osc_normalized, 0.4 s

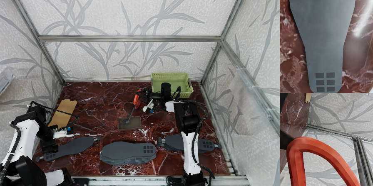R 485 -53 138, 15 99 -6, -21 9 97, 56. L 179 381 123, 0 -1 -100, -94 -35 1, 86. Camera -124 -59 888, 64 0 -76, 0 -100 0

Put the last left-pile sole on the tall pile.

[0.000, 0.000, 0.000, 0.000, 0.000, 0.000, 0.67, 0.004, 0.006, -0.258, 0.013, 0.010, 0.015, -0.83]
